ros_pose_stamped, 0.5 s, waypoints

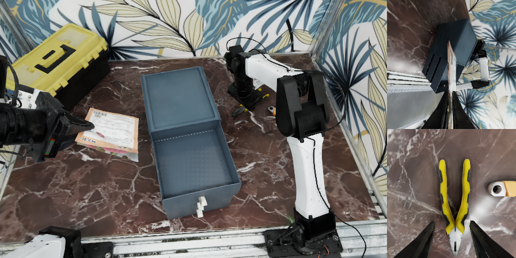R 475 -231 24, 17 -22 -96, -80 -59 0, 64. L 173 186 356, 41 -56 -72, 48 -54 69, 6. Camera -121 1 777, 55 -4 -83, -7 -100 0
right_pose: {position: {x: 0.4750, y: -0.2314, z: 0.0238}, orientation: {x: 0.884, y: -0.447, z: 0.125, w: 0.061}}
right_gripper: {position: 0.0645}
left_pose: {position: {x: 0.1731, y: 0.1857, z: 0.3557}, orientation: {x: 0.870, y: 0.319, z: 0.102, w: 0.361}}
left_gripper: {position: 0.0056}

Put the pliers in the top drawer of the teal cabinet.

right_pose: {position: {x: 0.4699, y: -0.2313, z: 0.0042}, orientation: {x: 0.886, y: -0.444, z: 0.119, w: 0.066}}
right_gripper: {position: 0.0646}
left_gripper: {position: 0.0000}
